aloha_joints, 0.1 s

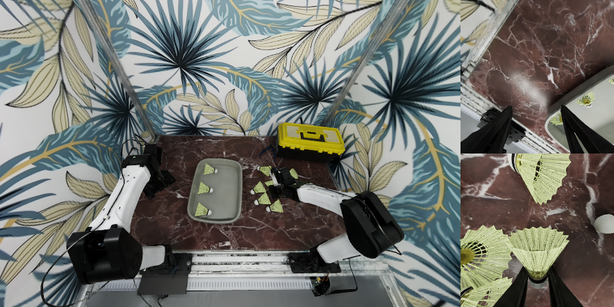R joints 22 92 42 -15 5 9, 317 -192 22, 42 8 -90, 19 -98 0, 29. L joints 5 81 70 -72 -6 -39, 261 344 159, 12 11 -99, 70 -72 0, 73. Camera -43 58 798, 62 -2 -78, -1 -100 2
[0.083, 1.413, 1.230, -1.252, -0.096, -0.681, 0.77, 0.381, 1.600, 0.733, -0.255, 0.086, 0.165, 0.31]

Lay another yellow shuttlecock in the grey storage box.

[0.083, 1.413, 1.230, -1.252, -0.096, -0.681, 0.78, 0.379, 1.517, 0.827, -0.460, 0.079, 0.128, 0.13]
